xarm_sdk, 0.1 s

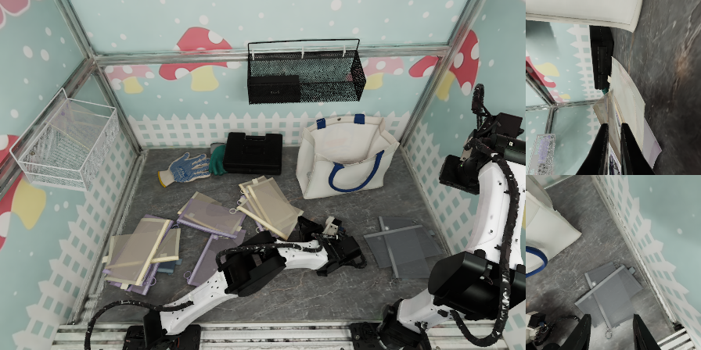R 306 -464 304, 43 -22 -88, -46 -89 0, 37. L 345 -98 49, 92 35 -18, -16 -8 -98, 9. Camera -150 27 886, 64 0 -77, -1 -100 -1
right.set_servo_cartesian([305.9, -463.9, 303.6, 179.9, -28.9, -27.4])
right.set_gripper_position(344)
left.set_servo_cartesian([345.0, -97.7, 49.0, -100.3, -1.0, -69.0])
left.set_gripper_position(84)

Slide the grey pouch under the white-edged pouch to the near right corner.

right.set_servo_cartesian([305.8, -463.8, 303.6, 180.0, -28.8, -27.5])
right.set_gripper_position(335)
left.set_servo_cartesian([346.0, -102.6, 63.9, -96.6, -1.4, -69.0])
left.set_gripper_position(0)
